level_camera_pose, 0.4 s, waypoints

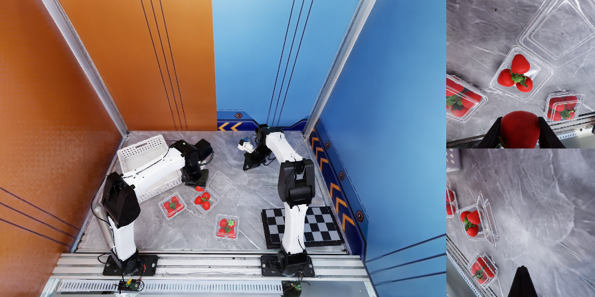R 100 763 519, -49 87 -8, 75 47 48, 0. L -109 746 414, 12 99 -4, 98 -12 -14, 38. Camera 892, -1 76 65, 100 1 0
R525691380451587492575547548000 L473686353512599496598488486038

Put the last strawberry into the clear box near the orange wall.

L482695352514599500599486498034
